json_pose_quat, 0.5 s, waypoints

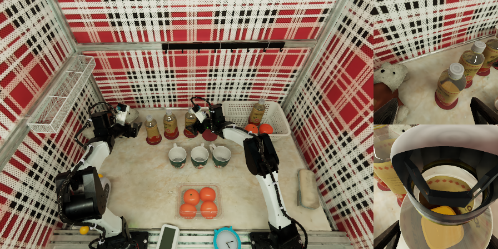R 564 19 97, 49 73 -48, 81 -58 -4, 94. L 471 317 220, 83 -36 -42, -40 -92 -1, 94. Camera -116 34 898, 64 2 -77, 1 -100 -2
{"right": {"position": [0.564, 0.019, 0.097], "rotation": [0.249, -0.768, -0.386, -0.447], "gripper": 0.094}, "left": {"position": [0.471, 0.317, 0.220], "rotation": [0.105, 0.824, -0.174, 0.528], "gripper": 0.094}}

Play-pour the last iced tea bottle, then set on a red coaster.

{"right": {"position": [0.548, -0.054, 0.177], "rotation": [0.223, -0.773, -0.350, -0.480]}, "left": {"rotation": [0.105, 0.824, -0.174, 0.529]}}
